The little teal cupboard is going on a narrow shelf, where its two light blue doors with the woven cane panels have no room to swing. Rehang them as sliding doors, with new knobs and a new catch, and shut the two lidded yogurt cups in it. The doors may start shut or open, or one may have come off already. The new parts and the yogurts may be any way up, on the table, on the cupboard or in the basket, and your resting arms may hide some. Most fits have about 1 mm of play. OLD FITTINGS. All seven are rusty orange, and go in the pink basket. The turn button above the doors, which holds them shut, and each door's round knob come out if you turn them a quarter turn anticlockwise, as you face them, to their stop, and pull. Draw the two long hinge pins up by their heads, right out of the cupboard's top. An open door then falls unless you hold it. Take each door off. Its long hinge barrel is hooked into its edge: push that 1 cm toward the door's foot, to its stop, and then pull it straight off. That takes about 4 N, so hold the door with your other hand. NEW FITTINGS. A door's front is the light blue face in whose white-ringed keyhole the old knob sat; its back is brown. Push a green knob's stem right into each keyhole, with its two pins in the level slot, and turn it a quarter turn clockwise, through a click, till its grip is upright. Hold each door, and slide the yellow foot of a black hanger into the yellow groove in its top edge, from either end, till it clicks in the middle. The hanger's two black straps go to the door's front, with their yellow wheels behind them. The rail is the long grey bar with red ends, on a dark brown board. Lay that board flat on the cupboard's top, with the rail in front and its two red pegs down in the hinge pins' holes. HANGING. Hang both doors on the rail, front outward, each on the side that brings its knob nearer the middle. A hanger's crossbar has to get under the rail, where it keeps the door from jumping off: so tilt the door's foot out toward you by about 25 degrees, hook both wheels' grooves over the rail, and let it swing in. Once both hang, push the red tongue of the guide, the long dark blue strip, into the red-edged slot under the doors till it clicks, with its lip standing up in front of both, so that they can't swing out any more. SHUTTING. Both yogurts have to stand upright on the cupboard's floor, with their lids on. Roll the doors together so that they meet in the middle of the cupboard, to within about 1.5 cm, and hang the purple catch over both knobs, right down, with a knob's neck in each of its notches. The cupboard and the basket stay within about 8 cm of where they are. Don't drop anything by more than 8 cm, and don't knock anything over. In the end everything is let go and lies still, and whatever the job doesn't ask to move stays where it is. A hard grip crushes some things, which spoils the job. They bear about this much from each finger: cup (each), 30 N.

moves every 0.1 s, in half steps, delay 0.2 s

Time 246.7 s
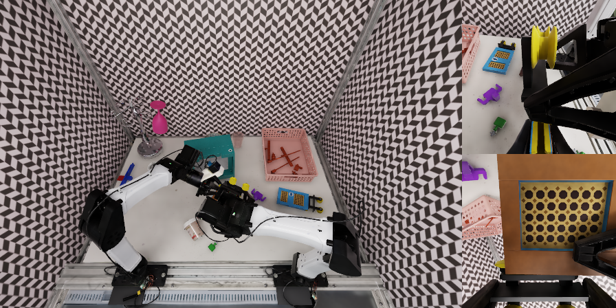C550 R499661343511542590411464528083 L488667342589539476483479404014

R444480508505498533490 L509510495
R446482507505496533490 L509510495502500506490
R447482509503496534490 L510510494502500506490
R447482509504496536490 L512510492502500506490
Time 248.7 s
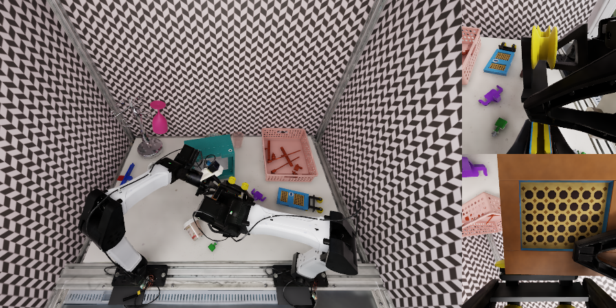C550 R499661343513541590410466528083 L488667342589538476482480404014

R487494503499498511490 L508512494501500507490
R483490504500496516490 L508512494501500507490
R475488505500496521490 L508512494501500507490
R471484506501494526490 L508514494501500507490
R465480509502494533490 L508514494501500507490
R462478508501494536490 L508514494501500507490
R462478508503494534490 L508512494501500507490
R463478506505494533490 L509512492501500507490
R463476506505494533490 L509512492501500507490
R464476507505496533490 L509512492501500507490
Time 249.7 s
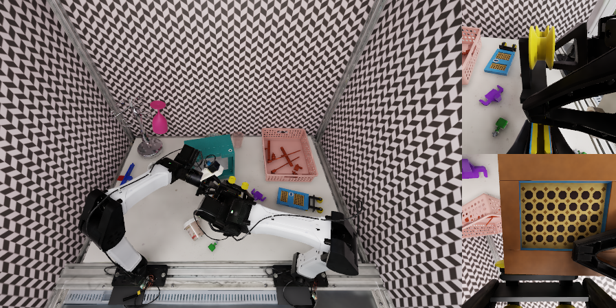C550 R499661344512543590410466528083 L488667342589538476482481403014

R473480505504496526490 L506510495
R484482503503498519490 L499506498
R490482501503498516490 L497502500
R493484501503500516490
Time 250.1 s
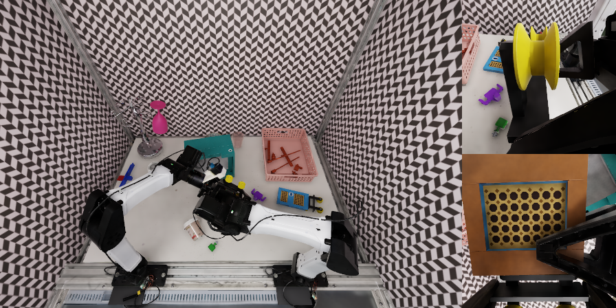C550 R495660344507543590413459526083 L490668341588542477482482403014

R496484501505500515490
R496486501503502513490
R496486501503502513490
R495488504505502512490 L498504501
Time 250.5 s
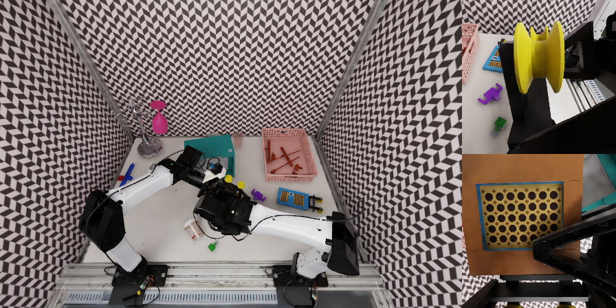C550 R494660344505543590413458525083 L490668341588541476483482403014

R495488504505502512490 L497504503
R495490504505502512490 L497504503
R495490504503504510490 L498504501
R495490504503504510490 L498504501
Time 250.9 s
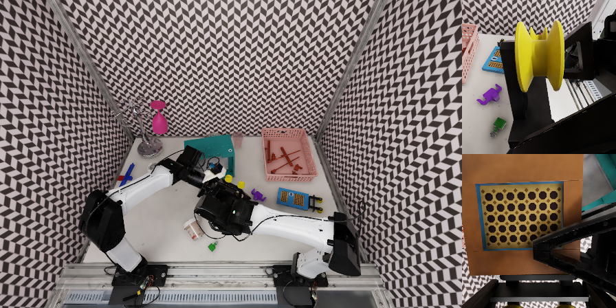C550 R494659344504544590413457525083 L490668341588541476482481403014

R497490503504504507490 L500506503
R497490503504504507490 L500506503
R497490503504502507490 L500506503
R497490503504502507490 L500506503
R497492503504502507490 L500504503
R497492503504502507490 L501504502
R497492503504502507490 L501506502
R497492503502502506490 L500506503
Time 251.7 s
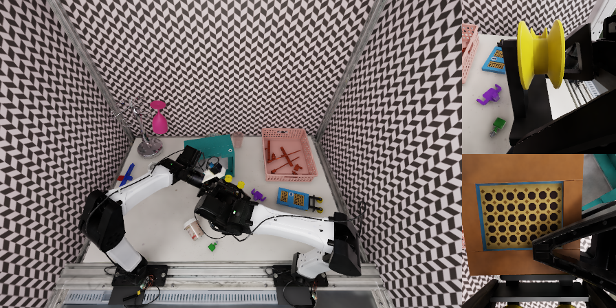C550 R494659344504543590414456525083 L490668341588541476482481404014

R497492503502502506490 L500506503
R497492503502502506490 L501506502
R497492503 L501506502
R498492501 L501506502
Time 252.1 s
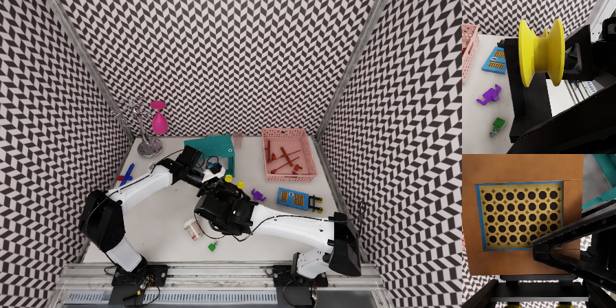C550 R494659344504543590414455525083 L489668341588540476482480404014

R498492501 L501508502
R498494501 L501508502
R498494501 L501506502
R498494501 L501506502
R503496500502500499490 L501508502
R507498499503502497490 L501508502
R512502498503502495490 L501508502
R516504497503502492490 L501508502
R520506496502502490490 L501508502
R522510495502502487490 L501508502
R522510495502502487490 L501508502
R522512495502502487490 L501508502
R522512495501502486490 L500510500
R522512495501502486490 L500510500
R522512495501502486490 L500510500
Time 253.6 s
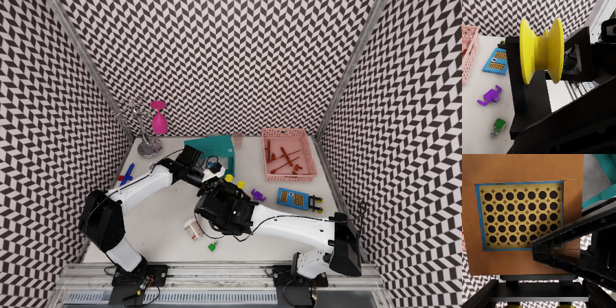C550 R494659344504543590415454526083 L489667341588540476482481404014

R522512495501502486490 L500510500
R520512496501502486490 L500510500
R519512494500500487490 L500510500
R516510497498500486490 L498508501
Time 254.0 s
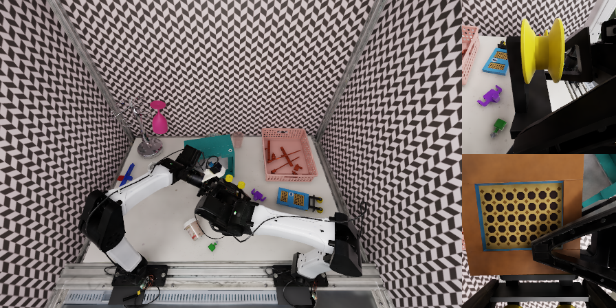C550 R495659344504542591416453525083 L490667341588540476482481403014

R514510498498500486490 L496508501
R513510500498500486490 L497508500
R513510500498500486490 L499508498
R512510498498500486490 L499508498
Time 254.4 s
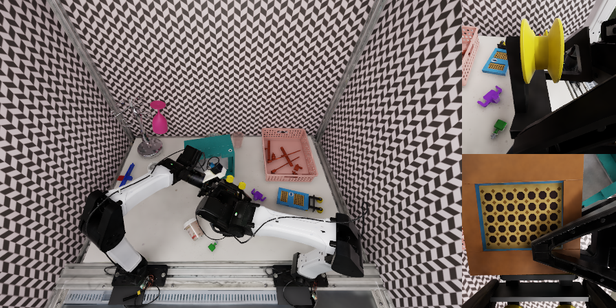C550 R495659344504541591416453525083 L490667341588540476482482403014

R512510498497500487490 L499508498
R512510498497500487490 L497508497
R510508499497500487490 L496506498
R510508499497500487490 L496506498
R510508499498500488490 L496504498
R507506499498500488490 L496504498
R506506500498500491490 L496502501
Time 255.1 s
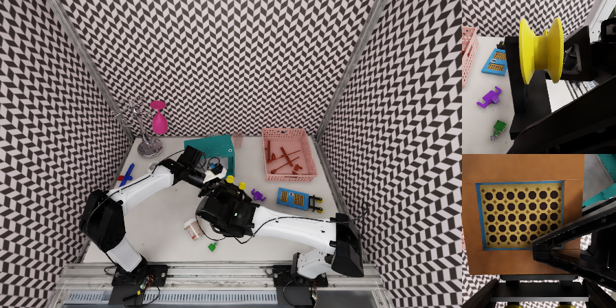C550 R496659343505541591415454526083 L491668340588540475481482403014

R506506500498500491490 L496500501
R506504500499500493490 L495500504
R506504500499500493490 L497500503
R504504499499500493490 L497500503
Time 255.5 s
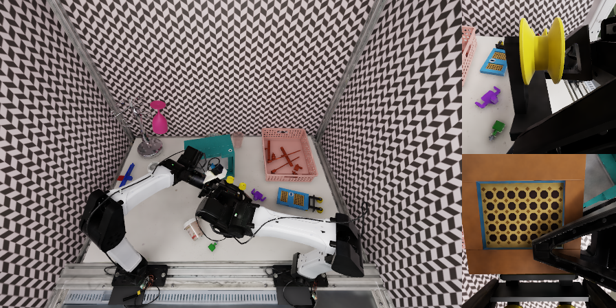C550 R496659343505541591415454525083 L491668340588540475481482404014

R503504500499500493490 L497500503
R503502500500500494490 L497500503
L497500503
R503504500 L497500503
R503504500
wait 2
R503504500
R503502500
R503502500
hold
R509504498498498494490
R513508497498498494490
R514508498498498494490
R520510496498498491490
R523514493497498490490
R526514494498498491490
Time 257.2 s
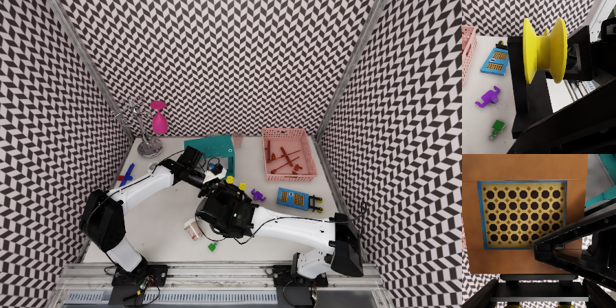C550 R495660343505541591414455525083 L490668340588540475481481404014

R522510495498498494490
R519508494498498494490
R516506494498498494490
R516506494498498494490
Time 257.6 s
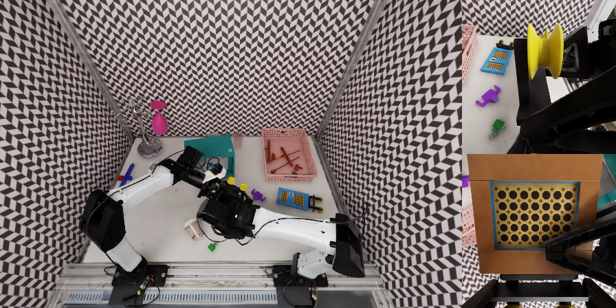C550 R497661343506541591414456525083 L490668340588540475481481404014

R517506496498498494490
R515506495498498494490
R510504497496498493490
R509504498496498493490
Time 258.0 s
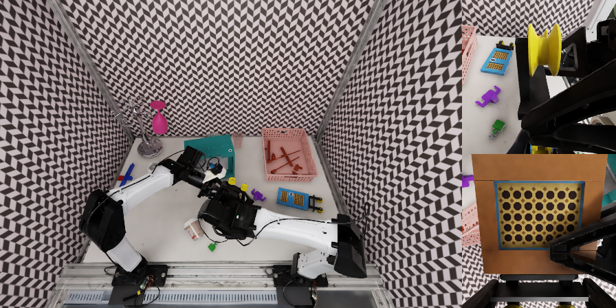C550 R497661343506540591414456525083 L490668340588540475481481404014

R509504498496498493490
R509504498496498493490
R509504498496498493490
R509504498496498493490
R509504498496498493490
R509504498496498493490
R509504498496498493490
R509504498496498493490
R504500499499500498490
R498494501501500502490
R498494501
R498494501
R498496501
R498496501
R498496501
R498496501
R498496501
R498496501
R498496501
R498496501
R498496501
R498496501
R498496501
R498496501 L500500500500500500526
R500496500 L500500500500500500526
L502498499502500499521
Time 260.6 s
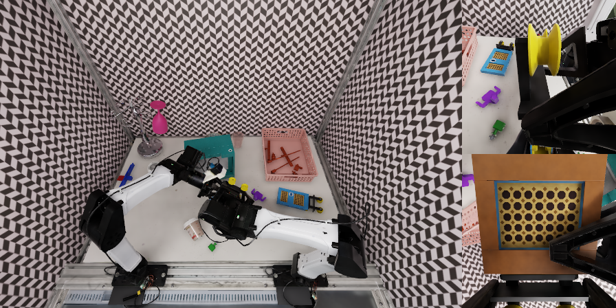C550 R498660343506540592413456525083 L490668341588541475482481403016

R476512497493496514490 L515476493505508488500
R469522495489494515490 L519468492505510485500
R469522495489492515490 L516468494505508485500
R471522496490492513490 L515468495505508485500
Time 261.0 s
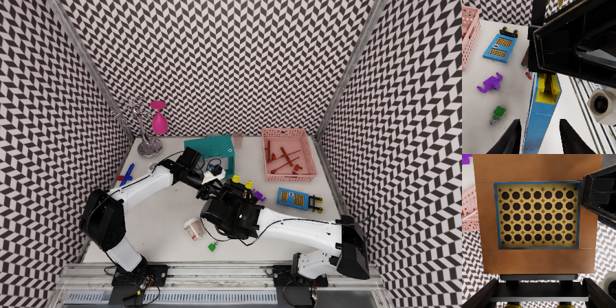C550 R502657344511535593412461525083 L488673342586547478487478403038

R475522495491494511490 L515470495504506486500
R482518497492496506490 L512476495504506489500
R489514496493496504490 L507482496502504493500
R496506498 L503488497
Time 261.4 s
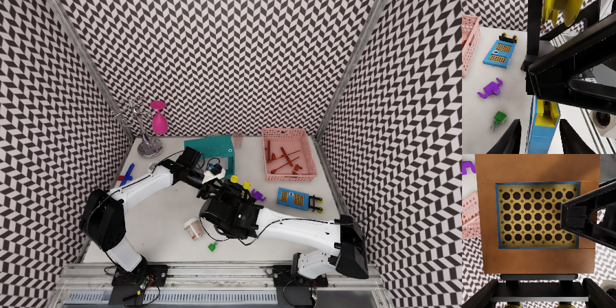C550 R499659344508537592413457525083 L489671341587543477484480403038

L500494500
R502496499
R503496500
R503496500
